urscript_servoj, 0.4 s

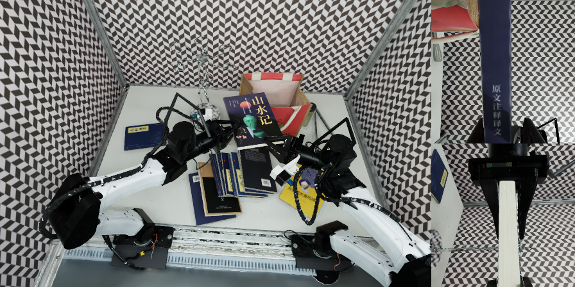R joints 20 50 29 21 -49 -89, 225 -86 289, 36 93 -1, 3 0 100, 14. L joints -41 69 38 32 14 -89, 280 10 293, 58 -82 0, 0 0 100, 24. Camera -170 45 867, 55 3 -83, 6 -100 0
servoj([0.3542, 0.8746, 0.5106, 0.3659, -0.8537, -1.5573]) # right
rq_move(217) # right
servoj([-0.7208, 1.1962, 0.6596, 0.5501, 0.2359, -1.5536]) # left
rq_move(191) # left

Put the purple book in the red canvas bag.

servoj([0.3381, 0.8754, 0.5270, 0.3246, -0.8879, -1.5313]) # right
rq_move(255) # right
servoj([-0.6848, 1.0320, 0.5787, 0.3937, 0.3098, -1.5069]) # left
rq_move(128) # left
